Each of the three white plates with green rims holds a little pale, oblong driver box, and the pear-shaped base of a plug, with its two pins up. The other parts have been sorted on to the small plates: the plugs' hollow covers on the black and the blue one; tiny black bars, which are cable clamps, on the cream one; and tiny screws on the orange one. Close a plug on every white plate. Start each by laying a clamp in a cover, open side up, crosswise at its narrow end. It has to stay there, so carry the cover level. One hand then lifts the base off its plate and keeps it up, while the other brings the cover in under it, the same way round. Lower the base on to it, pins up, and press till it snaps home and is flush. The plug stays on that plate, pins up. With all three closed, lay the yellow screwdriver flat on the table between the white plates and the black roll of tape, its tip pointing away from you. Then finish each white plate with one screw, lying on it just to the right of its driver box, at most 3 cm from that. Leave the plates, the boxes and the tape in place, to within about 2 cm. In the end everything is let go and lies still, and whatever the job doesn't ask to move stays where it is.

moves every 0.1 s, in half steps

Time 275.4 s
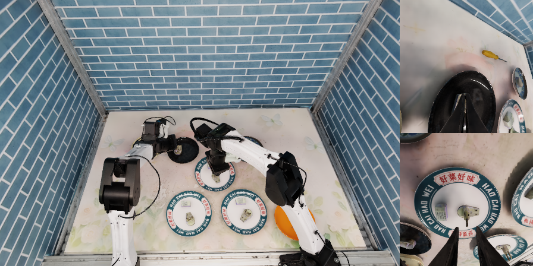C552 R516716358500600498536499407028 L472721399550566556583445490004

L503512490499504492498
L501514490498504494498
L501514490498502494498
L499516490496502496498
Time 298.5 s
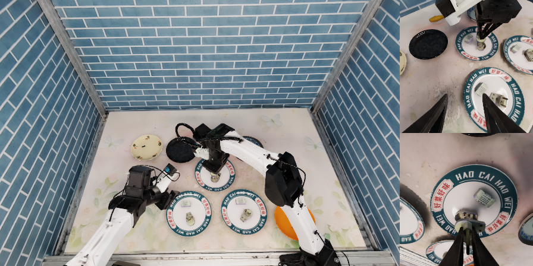C552 R514716359499600500560500580012 L473703334549571551574497433058

R509520487494496494490 L502488498504504498500
R509520487494496494490 L502492498
R509520487494496494490
R509518489494496494490
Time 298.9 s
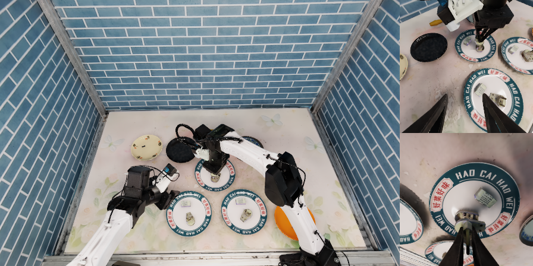C552 R514717358500600499560501580012 L473702333550569551573497432058

R505514490496498494490
R505510492
R504504494
R504500496
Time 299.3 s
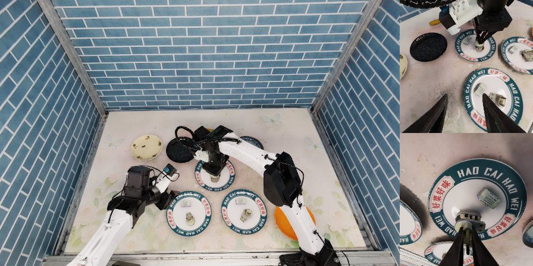C552 R514718357501600498559501581012 L473702333550570551573497432058

R504500498
hold
L500498504
L500496504
L500496504
L500496504
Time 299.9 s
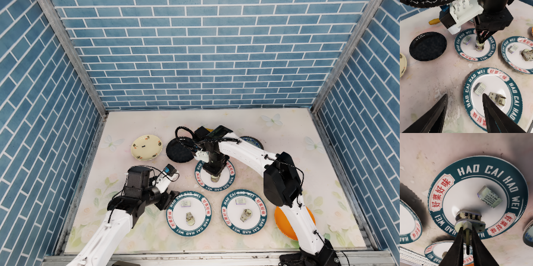C552 R515718357502600497559501581012 L473702333550570551573497432058

L500498504
hold
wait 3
R498502498502502502490
R500502496
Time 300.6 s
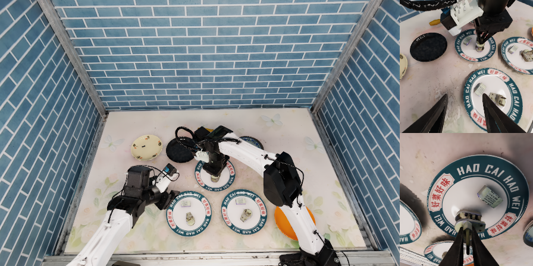C552 R515719356503600497559501581012 L473702333550570551573497432058

R500502494500502502490
R494490500
R492484505506502506490
R492484505506502504490
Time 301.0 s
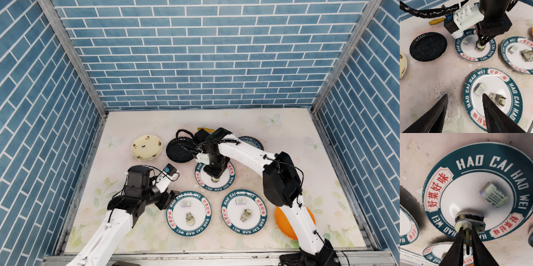C552 R516721355504600495559501581012 L473702333550570551573497432058

R492484505506502504490
R492484503504502504490
R494484506504502504490
R496484506504502504490
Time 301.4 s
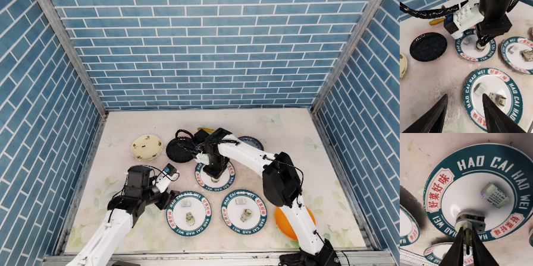C552 R516721355504600496560501580012 L473702333550570551573497432058

R496484506504500504490
R496486506
R496486506
R498486506
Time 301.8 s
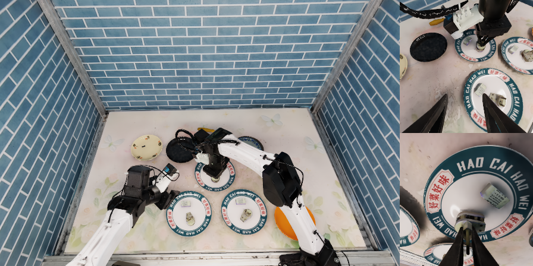C552 R515721355504600496560501580012 L473702333550570551573497432058

R498486504
R498488504
R500492502
hold
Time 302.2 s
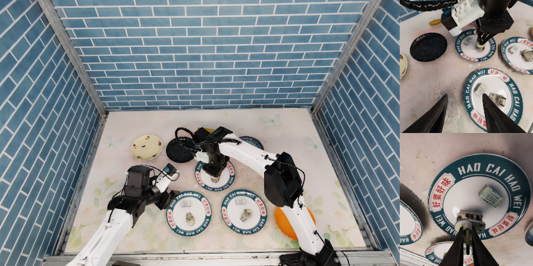C552 R515718356502600498560501580012 L473702333550570551573497432058

R502504500
R502504500
R502504498
R502504498
R502504498
R502504498
R502504498
R502504498
R502504498
R502504498
R502504498
R502504498500496500490
R504504498
R506504496500494500490
hold
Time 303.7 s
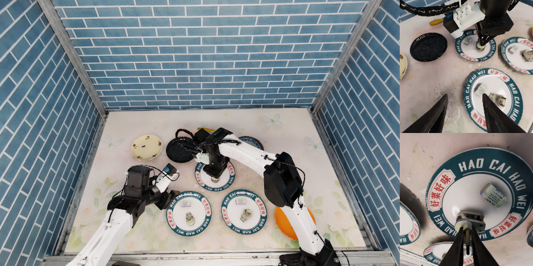C552 R516720355503600497559501581012 L473702334550570551573497432058

R500494502
R496490504
R496490502
R498492502
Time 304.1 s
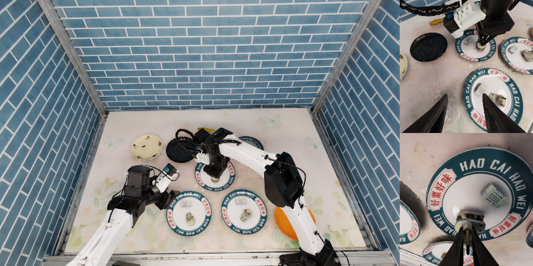C552 R515719355502600497558501582012 L473702334550570551573497432058

R500494502
hold
hold
R500504498
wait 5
R502504500
R502506500
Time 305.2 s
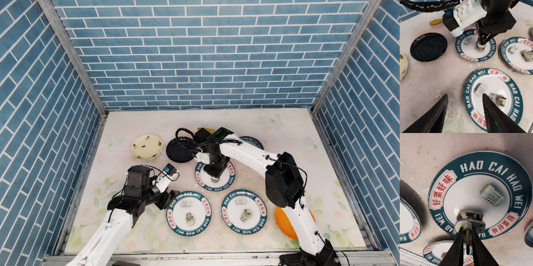C552 R515719355502600498557501582012 L473702334550570551573497432058

R502508500498502500490
R500510500
R500510500
R498514500
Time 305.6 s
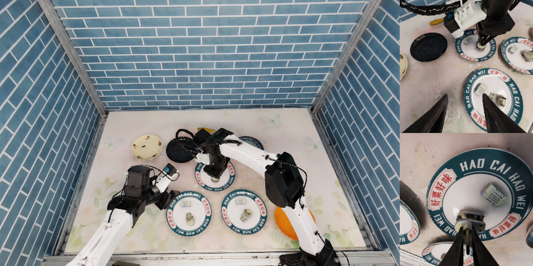C552 R516720355502600498557501582012 L473702334550570551573497432058

R498514500
R498516500
R500520500
R500526500
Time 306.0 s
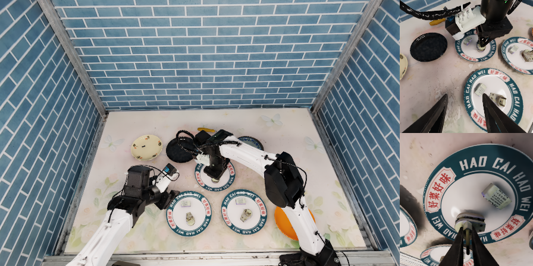C552 R516722355502600498557501582012 L473702334550570551573497432058

R498530502
R498538502
R498550500
R500558498
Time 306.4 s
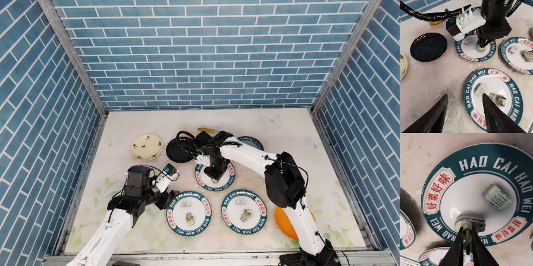C552 R516723355501600499557500582012 L473702334550570551573497432058

R500568498
R500572498
R500580498496502496490
R500588498494502494490
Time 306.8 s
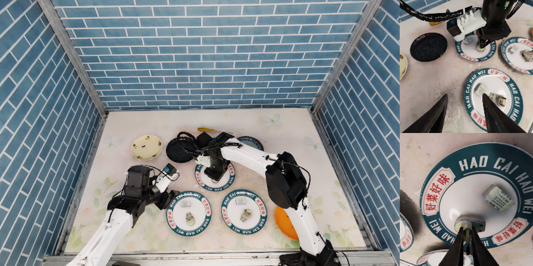C552 R516723355500600500557500582012 L473702334550570551573497432058

R500596498494502494490
R500600498493502493490
R500606498493502493490
R500612498493502493490
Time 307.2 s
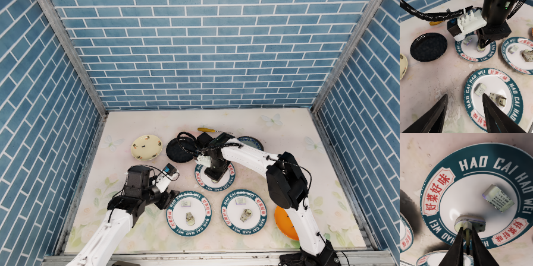C552 R516723355499600501557500582012 L473702334550570551573497432058

R500616498493502493490
R502622498493502491490
R502626498493502491490
R502626498491502491490
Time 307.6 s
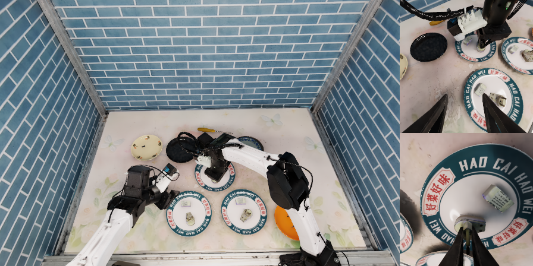C552 R516723355498600502557500582012 L473702334550570551573497432058

R500630498491502491490
R500634498491502491490
R500638498491500491490
R500500500500500500490
R500500500
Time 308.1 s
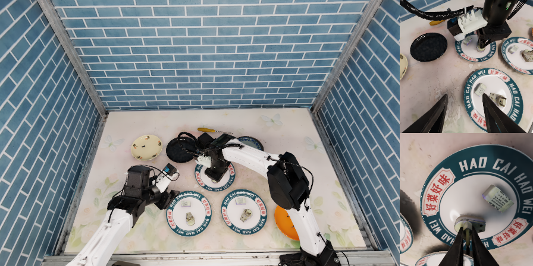C552 R516723355498600502557499582012 L473702334550570551573497432058

R500504498
R500506500
R500506500
R502508500
R500506500
R500506500
R500506498
R500506500
R500506500
R500506500
R500506500
R500506500
R500506500
R500506500
R500506500
R500506500
R500506500
R500506500
R500506500
R500504500
R500504500
R500504500
R500504500
R500504500
R500504500
R500504500
R500504500500500500517
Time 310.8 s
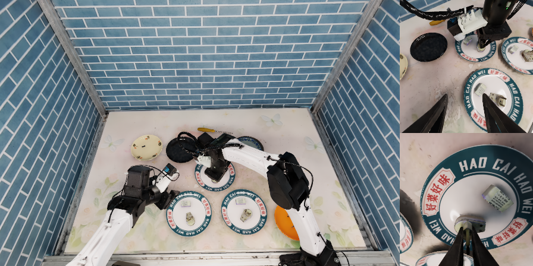C552 R516723355498600502557500582013 L473702334550570551573497432058

R500504500500500500517
R500504498500500500514
R502504496
R502504498
R502504498
R502504496
R502504496
R505498492496500498500
R509494491496500496500
R513478485494500494500
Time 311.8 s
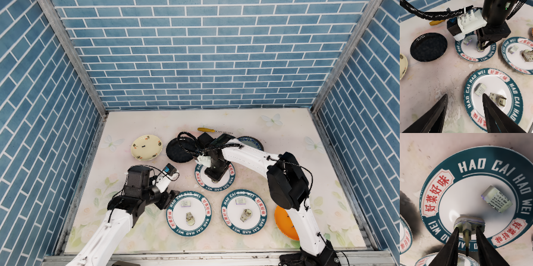C552 R516724355498600502557499582028 L473702334550570551573497432058

R515462483493500493500
R521434488493506493500
R520406496494510496500
R524394520500532500538
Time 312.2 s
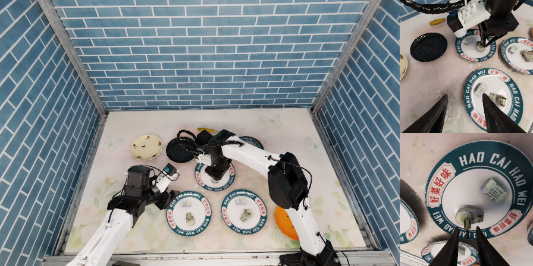C552 R517717355501600499559500581036 L473702334550570551573497432058

R537398537502552502538
R562432557500580504520
R577462568498600504500
R582484573496612504500
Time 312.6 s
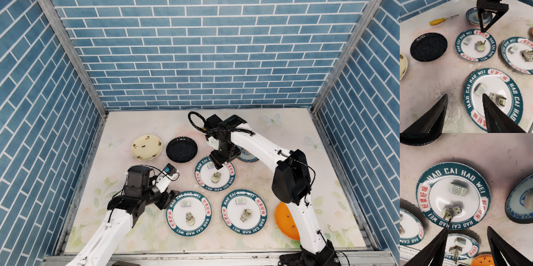C552 R525710366500600501585500553065 L473702334550570551573497432058

R578490575498618504500
R574490572500620506500
R573488568500620506500
R575488568502622506500
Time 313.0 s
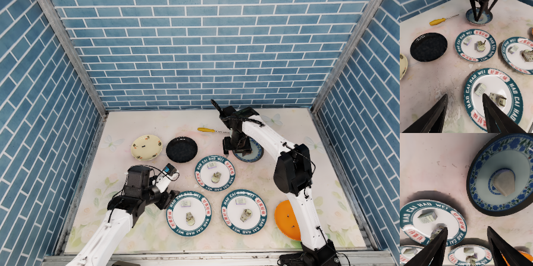C552 R538714379500600500600500497065 L473702334550570551573497432058

R577488570502622506500
R573492570504618506500
R566494572506614506500
R550498558506592506500
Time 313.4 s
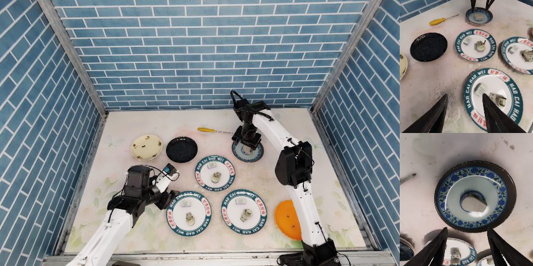C552 R550718391498600502582503443065 L473702334550570551573497432058

R537500545507574507500
R521498518504546504500
R509492507504528502500
R502486500502514502500
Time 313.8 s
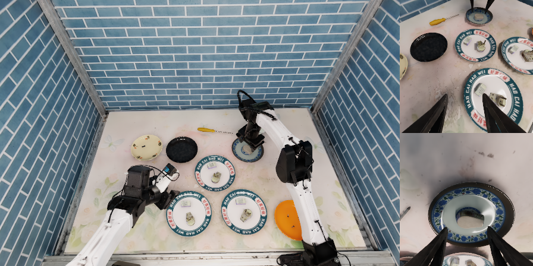C552 R555722395498600502567503425065 L473702334550570551573497432058

R502478500504508502500
R500474502504506502500
R500474502
R500470502
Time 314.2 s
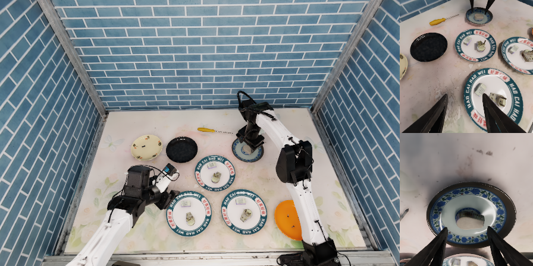C552 R554722395498600502565502424065 L473702334550570551573497432058

R500470502
R500472502
R500476500
R500480500
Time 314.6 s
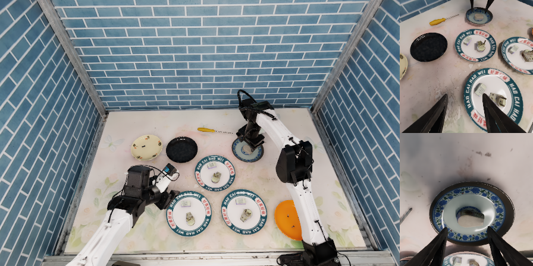C552 R554721395498600502564503423065 L473702334550570551573497432058

R500484500
R500484500
R500484502
R500484504
R500484502
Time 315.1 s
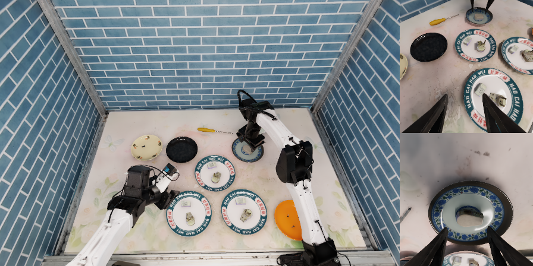C552 R555721395498600502564503423065 L473702334550570551573497432058

R498486502
R500490502
hold
R500504500
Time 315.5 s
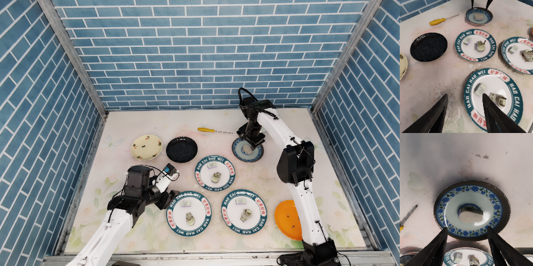C552 R554718395497600504564505423065 L473702334550570551573497432058

R500508500
R500508500
R500508500
R500506500
R500506500
R500506500
R500506500
R500512496496502498500
R502518494494506498500
R502530494492512497500
R504542494490516495500
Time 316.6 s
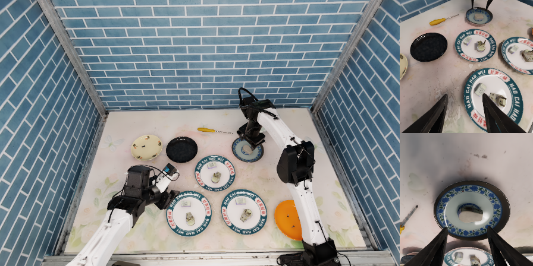C552 R554718395497600504562505422065 L473702334550570551573497432058

R502552496490514495500
R502560498490512497500
R504560498492510497500
R504556496492506497500
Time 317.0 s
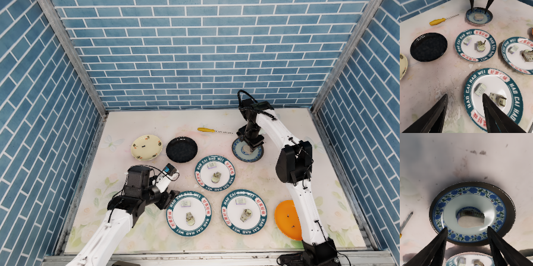C552 R554722395498600502558503419065 L473702334550570551573497432058

R503552492492504495500
R503544490492502495500
R503540490492502497500
R507536491492502497500
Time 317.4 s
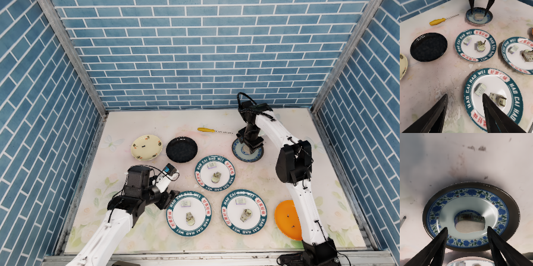C552 R555724395498600501557502418065 L473702334550570551573497432058

R505532492494502498500
R502530494494502498500
R502526494494502498500
R502524494494502498500
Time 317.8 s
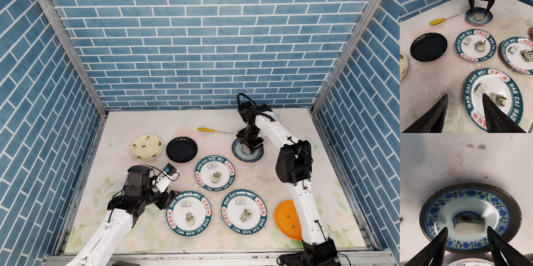C552 R555725394499600500557501418065 L473702334550570551573497432058

R502524494494500498500
R502522494
R502514496
R502506498
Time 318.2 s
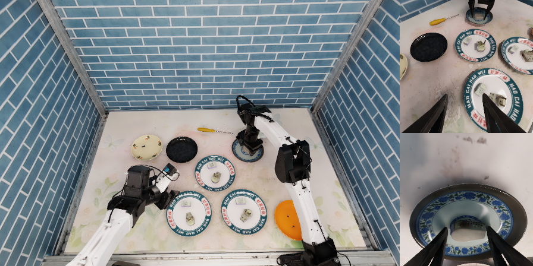C552 R555728394499600498557499418065 L473702334550570551573497432058

hold
hold
R500500498500500498481 L523486492494512479500
R500500498500500498481 L547474486487524461500
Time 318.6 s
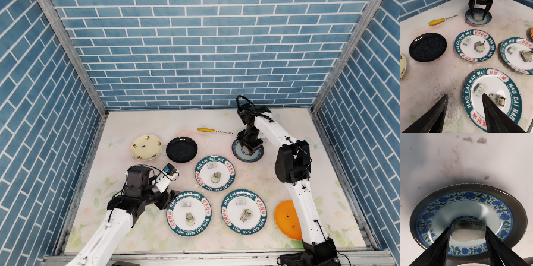C552 R555728394499600498557499418055 L474702333553569549572494431058

R505496490496500498489 L564448497481534432500
R509490483492500495494 L574424508479542412500
R509470485492500495494 L575402518482548396500
R511452487494498494494 L577388518487556387500
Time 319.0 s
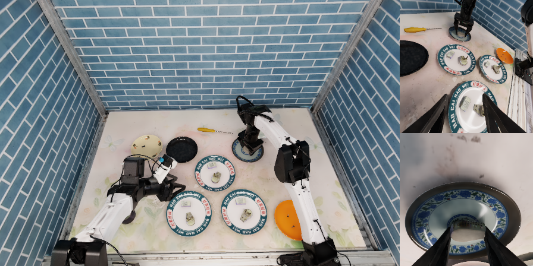C552 R555727393500600496557497418053 L482696337582548532553461425058

R507432493505484486504 L576400506487552393500
R505420490512470479500 L571414496484548404500
R496420478513442465500 L571428492490534425500
R478410472516416455500 L577438496493524439500
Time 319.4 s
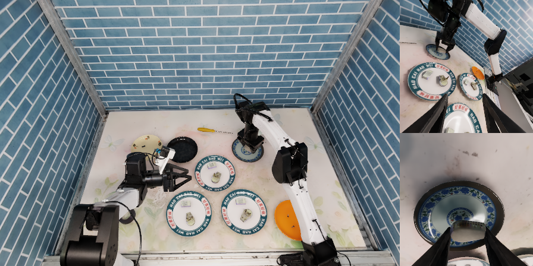C552 R555722391511599498568491427053 L490689341597512519522439424058

R456398476524398450500 L579462490483518457500
R447388484530390448500 L576484484470514470500
R442386493542388453500 L554488480476510478500
R442388501553388460500 L527484486485504487500
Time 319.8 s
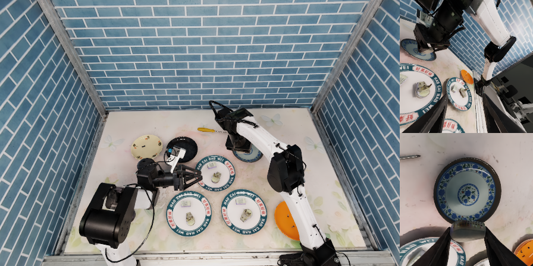C552 R545714383530594516593475472053 L501689340600501509507428431058

R444388494559388467500 L506480494497500492500
R436382493564388475500 L500490498
R426378492569386486500
R419380487571384492500
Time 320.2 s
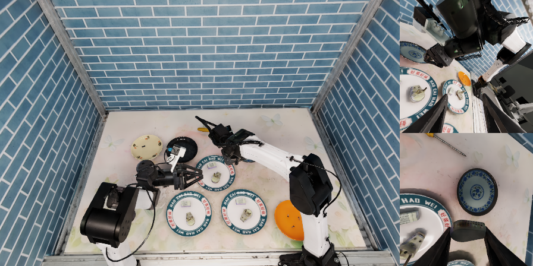C552 R539706372523585548590463523053 L501686339600498509505428431058

R411384483574380502500 L500506498
R401386480577376512500 L500508498
R392386473580372523500 L502506500
R382380464584366533500 L502502500
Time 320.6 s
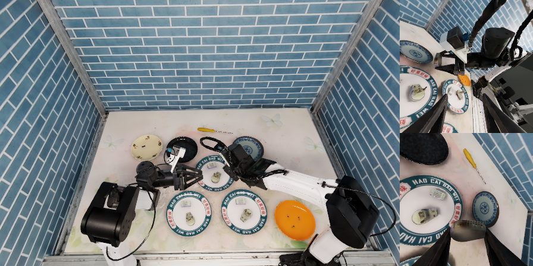C552 R533702364493573568568454557053 L501687339600498509505427432058

R385374457585366539500
R396364449589368545500
R410362443586370553500
R421364431584370557500
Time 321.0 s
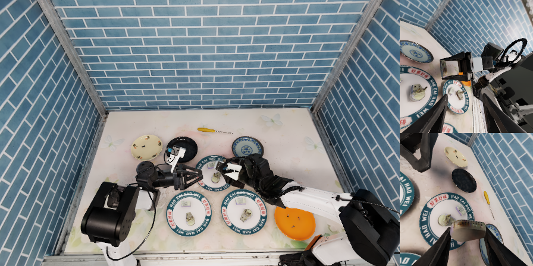C552 R522699355437549560531445577052 L501687339599498510505427432058

R426370416577368562500
R434382400571364564500
R446412393555370559500
R461432391544378554500
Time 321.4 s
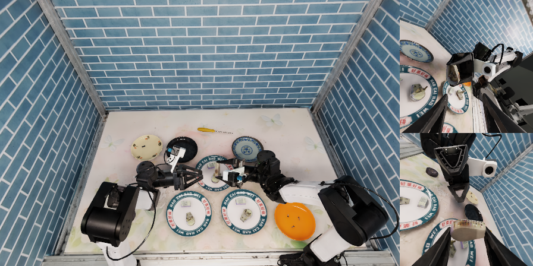C552 R514693346404519520504436577052 L501687339599498510505427432058

R472446420529412542500
R481454456516444531500
R494452475514468523500
R499452486513482517500
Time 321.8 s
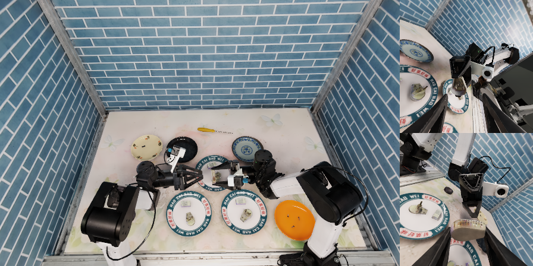C552 R511693341400507495491435576052 L501687340600498510505426433058

R501456488515488513500
R503460492513492511500
R502464494513494509500
R502466496511494509500
